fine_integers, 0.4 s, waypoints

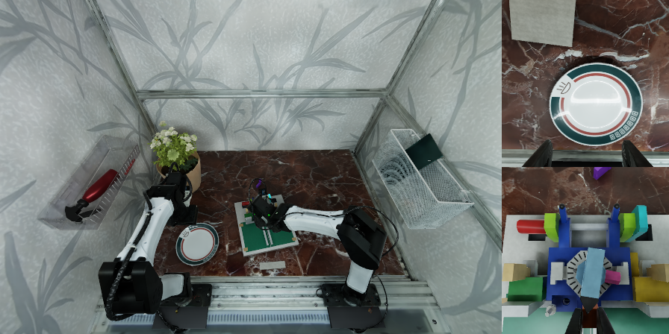R 295 1 75, 55 11 -83, 20 -98 1, 13. L 230 307 152, 13 0 -99, 1 -100 0, 59. Camera -125 54 902, 64 0 -77, 0 -100 -1
29527,62,7507,-29369,-3044,-9050,1253,22958,30674,15183,31325,217,2110,5856

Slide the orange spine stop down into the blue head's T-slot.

29563,131,7312,-29377,-3027,-9093,0,23006,30675,15242,31323,217,2143,5938
